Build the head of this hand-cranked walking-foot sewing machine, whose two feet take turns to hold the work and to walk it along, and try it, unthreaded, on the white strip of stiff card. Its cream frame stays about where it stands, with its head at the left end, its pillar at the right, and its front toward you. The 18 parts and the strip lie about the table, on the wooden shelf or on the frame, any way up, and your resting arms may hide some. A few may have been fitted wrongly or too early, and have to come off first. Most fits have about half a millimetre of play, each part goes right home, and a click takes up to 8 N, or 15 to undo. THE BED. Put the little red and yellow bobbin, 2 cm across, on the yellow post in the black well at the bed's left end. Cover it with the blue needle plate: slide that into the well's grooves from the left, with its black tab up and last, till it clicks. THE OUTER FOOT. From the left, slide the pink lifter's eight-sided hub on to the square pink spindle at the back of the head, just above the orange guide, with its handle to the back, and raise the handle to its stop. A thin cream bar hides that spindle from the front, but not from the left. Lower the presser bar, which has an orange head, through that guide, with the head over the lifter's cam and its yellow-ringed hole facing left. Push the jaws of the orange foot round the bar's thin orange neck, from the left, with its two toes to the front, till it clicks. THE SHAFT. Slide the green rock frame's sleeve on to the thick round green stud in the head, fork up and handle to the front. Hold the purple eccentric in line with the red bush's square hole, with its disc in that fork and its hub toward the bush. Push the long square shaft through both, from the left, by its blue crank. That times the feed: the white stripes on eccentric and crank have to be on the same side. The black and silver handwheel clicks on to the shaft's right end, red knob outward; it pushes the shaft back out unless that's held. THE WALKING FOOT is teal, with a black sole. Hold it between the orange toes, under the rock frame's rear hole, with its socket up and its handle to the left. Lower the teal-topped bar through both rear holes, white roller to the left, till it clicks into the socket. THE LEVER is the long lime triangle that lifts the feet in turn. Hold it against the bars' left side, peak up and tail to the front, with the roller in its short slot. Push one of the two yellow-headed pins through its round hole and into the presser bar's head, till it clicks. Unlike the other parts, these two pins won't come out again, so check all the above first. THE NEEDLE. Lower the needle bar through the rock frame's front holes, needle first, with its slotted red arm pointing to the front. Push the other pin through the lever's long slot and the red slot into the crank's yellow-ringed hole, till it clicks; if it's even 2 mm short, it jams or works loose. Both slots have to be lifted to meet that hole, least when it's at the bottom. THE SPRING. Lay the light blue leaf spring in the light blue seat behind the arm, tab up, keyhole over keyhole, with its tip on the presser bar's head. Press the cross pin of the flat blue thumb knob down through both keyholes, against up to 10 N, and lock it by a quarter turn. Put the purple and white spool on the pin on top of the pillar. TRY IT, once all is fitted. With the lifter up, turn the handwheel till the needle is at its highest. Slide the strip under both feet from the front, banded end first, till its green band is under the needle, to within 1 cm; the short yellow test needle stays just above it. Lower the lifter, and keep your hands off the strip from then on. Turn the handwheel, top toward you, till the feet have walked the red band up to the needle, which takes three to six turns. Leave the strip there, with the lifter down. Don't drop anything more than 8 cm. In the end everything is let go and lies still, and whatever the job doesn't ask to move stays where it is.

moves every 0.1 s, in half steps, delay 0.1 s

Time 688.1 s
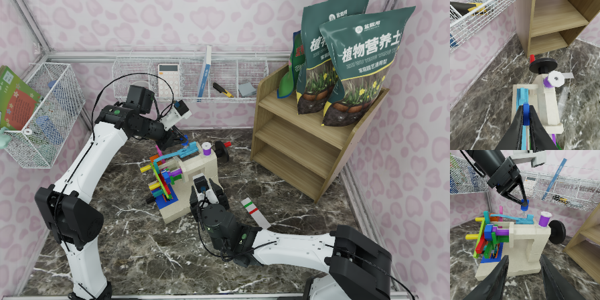C550 R483664355463511592591486538049 L472652389560572535553497415007

L485510507507496503493
L485496509509498502493
L485488509511498502493
L485486507509498502493
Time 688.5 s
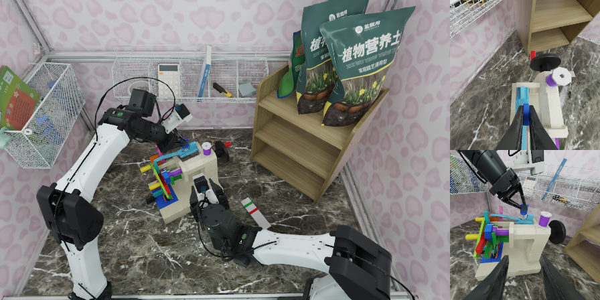C550 R483664355463511592591486538049 L472656390559573534554496416007

L487486506509498502493
L487486505509498502493
L489486504509498502493
L492486503508498501493
L496488501506500501493
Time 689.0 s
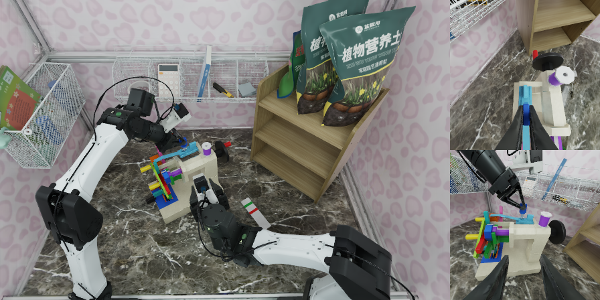C550 R483664355463511592591486538049 L470655390558573536554498416007

L498496498
hold
L500506500
L500504500
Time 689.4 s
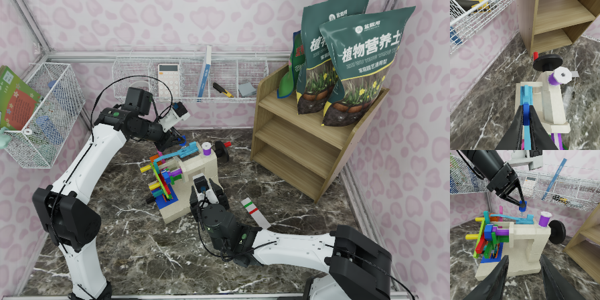C550 R483664355463511592591486538049 L470653390558572538554501416007

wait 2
L502506500
L500508502502500498493
L502512502
L502510500
L502502502
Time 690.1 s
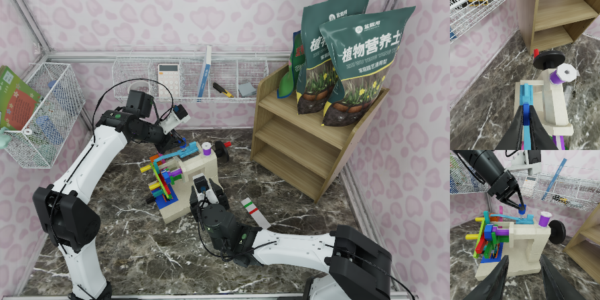C550 R483664355463511592591486538049 L470657390558573537554500416007

L502500502
L502500502
L502504502
L502506502
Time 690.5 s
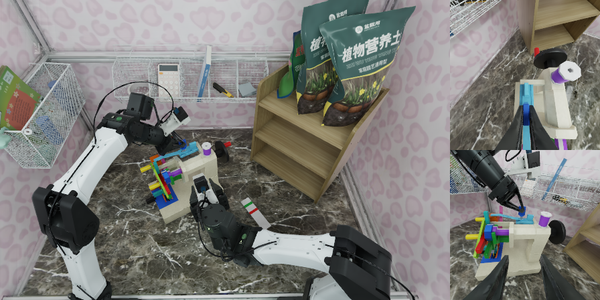C550 R483664355463511592591486538049 L470658390558572538554500416007

L502506502
L502506502
L502508502
L502508500500500500493
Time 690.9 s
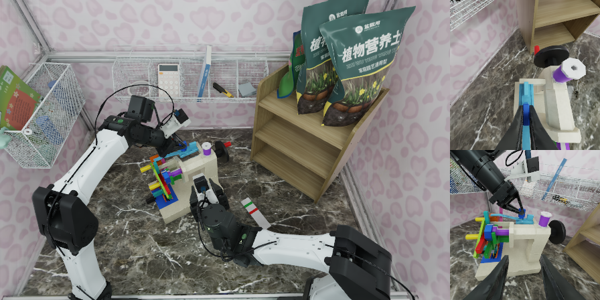C550 R483664355463511592591486538049 L470660390558572538554500416007

L502506498
L502506498
L502504498
L502504498
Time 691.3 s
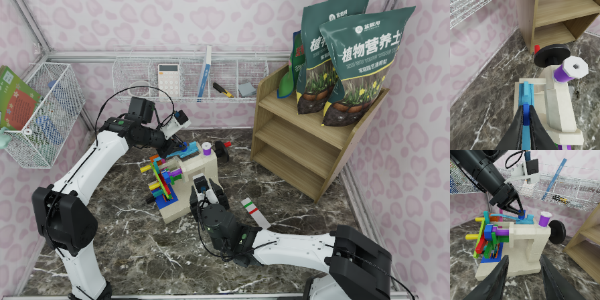C550 R483664355463511592591486538049 L470661390558572538554501416007

L502504498
L502504500
L502504500
L502504498
L502504498
L502504500
L502504500
L502504500
L502504500
L500504500
hold
L500504500
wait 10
L500508500498498500493
L500514500
L498520498494498501493
L495526497492496503493
L495528495491496504493
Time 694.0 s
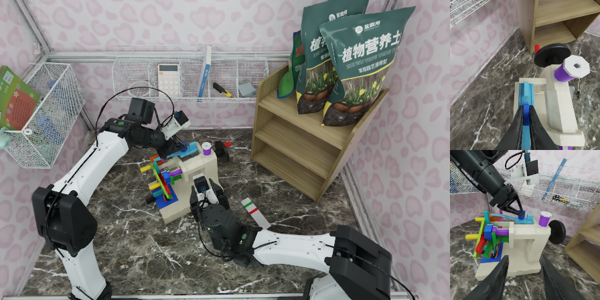C550 R484664355463511592591486538049 L470662390559571538554501416007

L495534493489496506493
L492538491487496506493
L490542490483496507493
L490546488481496508493
L487552486481496510493
L489556484479496510493
L487562482476496511493
L484566481476496513493
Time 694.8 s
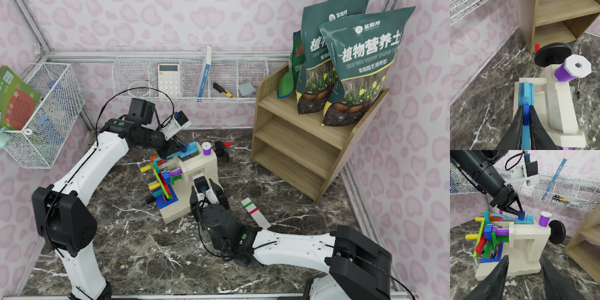C550 R484664355463511592591486538049 L470662390558572538554500416007

L484570481474496513493
L484576479472494513493
L482580477470494516493
L481584475468494516493
L479590473466494516493
L477594474465494519493
L477598472463494519493
L476604470461492519493
L476608470459492522493
L476614468457492522493
L474618468457492522493
L472618469457492522493
L472618469457492522493
L474618468457492522493
L474618468457492522493
L474618468457492522493
L474618468457492522493
L474618468457492522493
L474618468457492522493
L475614472459486522493
L477608476461478521493
L475610474462472523493
L473610474464470523493
